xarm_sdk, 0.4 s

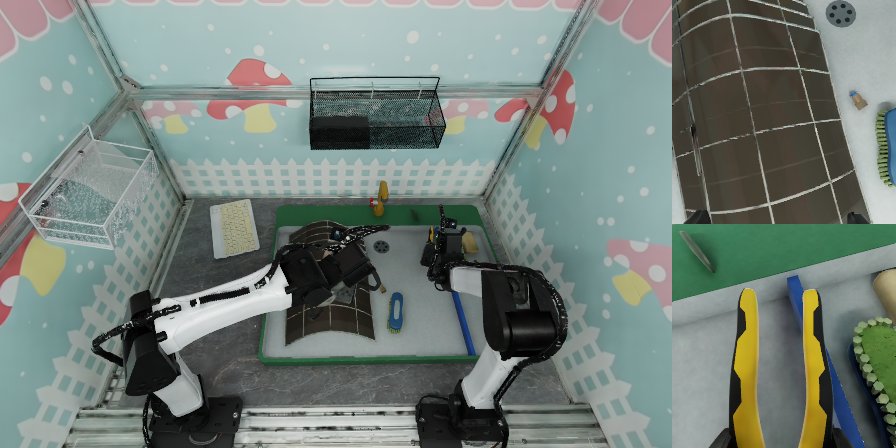R 447 -316 70, 76 -14 -64, -23 -97 -6, 46. L 251 -5 223, 58 -12 -81, -20 -98 0, 64. Camera -126 -7 878, 64 0 -77, 2 -100 2
right.set_servo_cartesian([447.4, -315.9, 69.7, -174.8, -50.3, -17.4])
right.set_gripper_position(426)
left.set_servo_cartesian([250.9, -4.6, 223.0, -179.8, -36.2, -11.8])
left.set_gripper_position(590)

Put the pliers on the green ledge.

right.set_servo_cartesian([503.0, -348.6, 91.0, -162.7, -52.4, -49.9])
right.set_gripper_position(325)
left.set_servo_cartesian([250.5, -7.3, 221.2, -180.1, -36.1, -11.5])
left.set_gripper_position(584)
